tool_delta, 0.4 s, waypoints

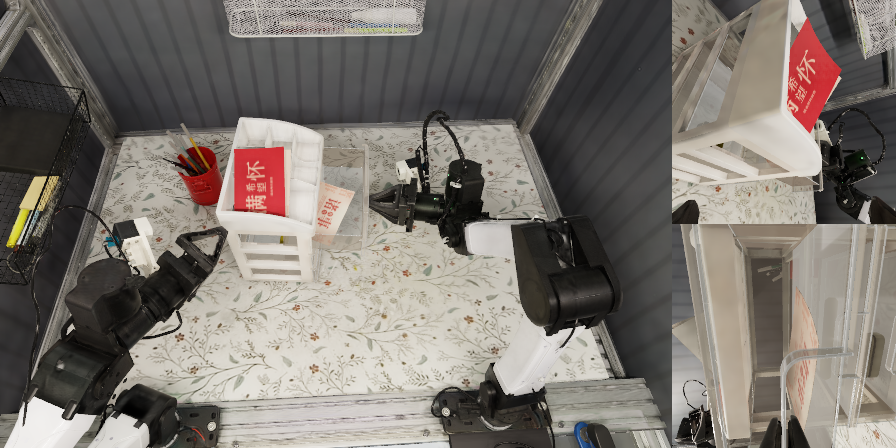R 72 681 476, -97 11 20, 11 99 -2, 3. L -203 585 316, 45 30 84, 52 -86 3, 96. Camera 851, 0 85 53, 100 0 0

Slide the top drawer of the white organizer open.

R500500468500502502497 L500500500500500500501
